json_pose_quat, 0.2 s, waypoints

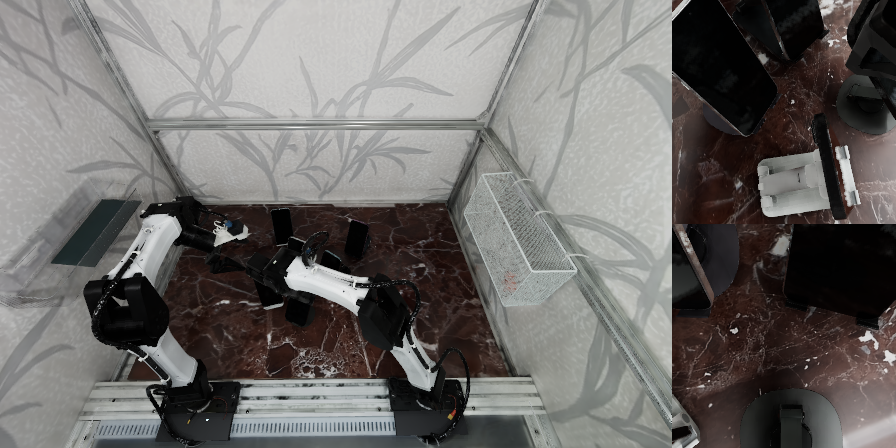R 265 37 128, 37 -16 -92, -39 -92 0, 71. L 330 212 219, 7 -72 -69, -100 -10 0, 94. Camera -123 -57 890, 64 -1 -76, -1 -100 0
{"right": {"position": [0.265, 0.037, 0.128], "rotation": [0.040, 0.959, -0.196, 0.202], "gripper": 0.071}, "left": {"position": [0.330, 0.212, 0.219], "rotation": [0.265, 0.681, -0.617, 0.292], "gripper": 0.094}}

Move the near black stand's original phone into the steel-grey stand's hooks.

{"right": {"rotation": [0.039, 0.959, -0.196, 0.203], "gripper": 0.056}, "left": {"rotation": [0.266, 0.681, -0.617, 0.293]}}
